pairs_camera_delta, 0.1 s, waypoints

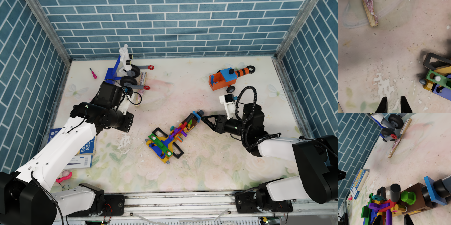R 145 24 826, -83 -24 50, 52 -1 85, 24. L -159 30 787, 20 9 98, 93 29 -21, 16. Camera 833, -1 -51 -86

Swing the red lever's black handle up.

R: position x=-12 y=-6 z=-2 rotation rx=+1.6 ry=-1.0 rz=+2.8 | L: position x=-23 y=+13 z=-22 rotation rx=-5.1 ry=-3.2 rz=-0.8 grip=+1
